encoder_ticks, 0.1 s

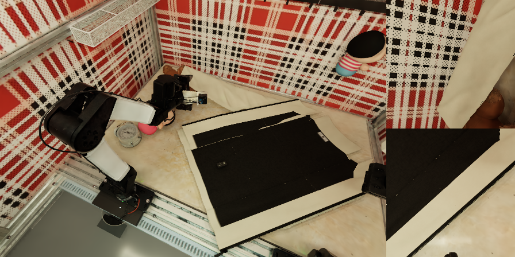R joints -14 60 69 -75 -6 -13, 218 -340 236, 41 0 -91, 1 -100 0, 0. L joints -7 85 35 35 0 77, 431 242 180, 95 -15 -27, -30 -19 -94, 94. Camera -116 -7 700, 55 24 -80, 40 -92 0
1887,2728,2830,1192,1984,1896,0,1963,3015,2448,2442,2052,2925,94

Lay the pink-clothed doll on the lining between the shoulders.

1887,2728,2830,1192,1984,1896,0,1999,2908,2460,2195,2070,2800,95
